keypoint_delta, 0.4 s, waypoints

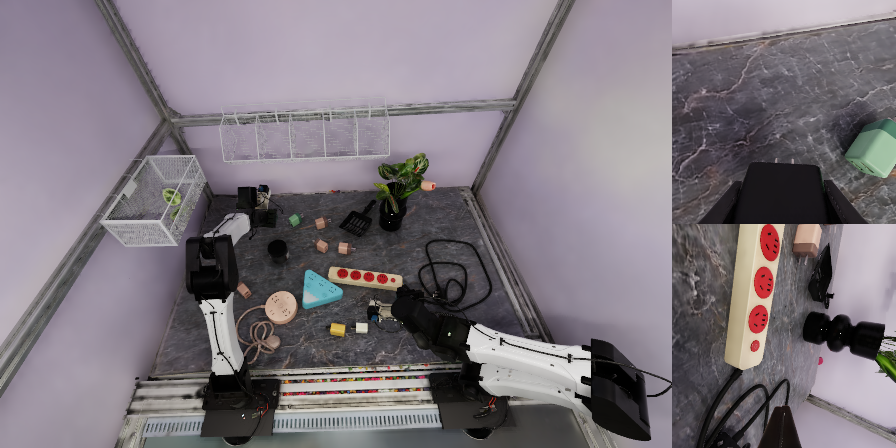R 165 752 344, -12 51 85, -9 -86 50, 0. L -284 807 684, 12 75 66, 99 0 -17, 48. Camera 876, -3 78 62, 100 3 0

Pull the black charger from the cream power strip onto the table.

R500500500499501499499502499 L482524505463468537550467523
